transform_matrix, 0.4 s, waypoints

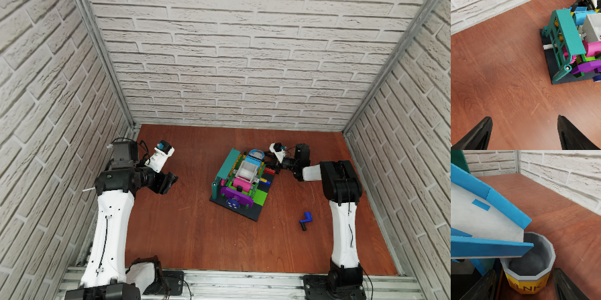R 525 -108 29, 38 89 -25, 92 -39 0, 62. L 286 274 252, 58 -36 -73, -53 -85 0, 70. Camera -111 93 905, 61 -2 -79, 2 -100 4
right matrix: 0.100 0.919 0.381 0.525 0.227 -0.394 0.890 -0.108 0.969 -0.003 -0.249 0.029; gripper: 0.062
left matrix: 0.623 -0.530 0.575 0.286 -0.389 -0.848 -0.360 0.274 0.678 0.000 -0.735 0.252; gripper: 0.070

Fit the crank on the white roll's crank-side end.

right matrix: 0.075 0.896 0.439 0.521 0.287 -0.441 0.850 -0.172 0.955 0.062 -0.290 0.112; gripper: 0.036
left matrix: 0.622 -0.530 0.576 0.286 -0.390 -0.848 -0.360 0.274 0.679 0.000 -0.734 0.253; gripper: 0.071
